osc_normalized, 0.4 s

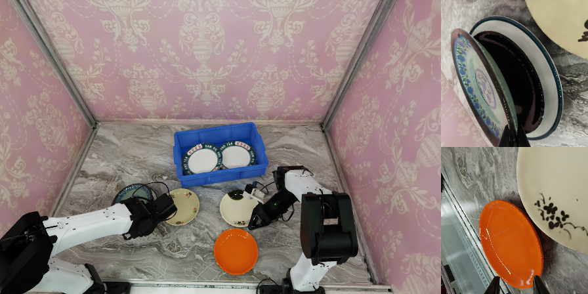R 200 -189 78, -32 60 -73, 45 -58 -68, 30. L 238 211 69, 50 42 -76, -60 -47 -65, 6. Camera -107 -91 886, 62 2 -78, 2 -100 -1

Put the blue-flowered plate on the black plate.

[0.000, 0.001, 0.002, -0.003, 0.000, -0.002, 0.36, 0.002, -0.002, 0.003, 0.000, 0.000, 0.000, 1.00]
